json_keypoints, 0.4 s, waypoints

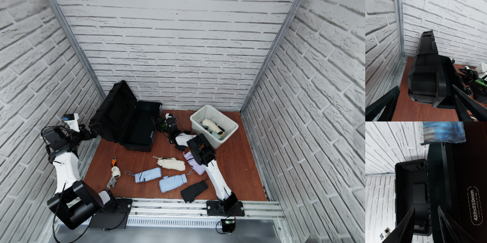R 515 143 132, 60 80 -10, -6 -8 -100, 44. L 338 440 288, 94 -12 -31, -5 -97 23, 94. Camera -120 -50 915, 63 -1 -78, 2 -100 3
{"right": {"points": [443.7, 47.5, 144.1, 517.4, 145.5, 164.2, 513.3, 140.5, 100.1]}, "left": {"points": [225.1, 455.2, 325.1, 335.4, 385.3, 301.0, 341.1, 495.6, 274.6]}}

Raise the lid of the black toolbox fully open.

{"right": {"points": [441.7, 46.5, 159.0, 513.8, 146.0, 178.4, 509.4, 140.3, 113.3]}, "left": {"points": [199.1, 453.6, 328.7, 304.9, 376.6, 305.6, 316.9, 486.4, 276.7]}}
